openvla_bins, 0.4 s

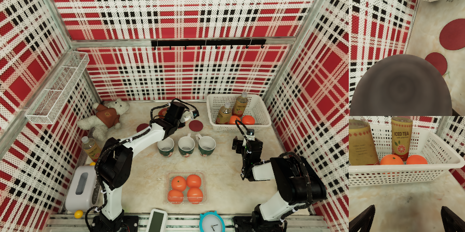R 384 125 933, 26 -48 84, 97 9 -25, 94. L 19 -13 928, 17 -29 94, 26 93 24, 67. Camera 898, -2 -64 -77

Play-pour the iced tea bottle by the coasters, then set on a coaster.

128 128 128 128 128 128 255 102 116 145 107 163 88 70
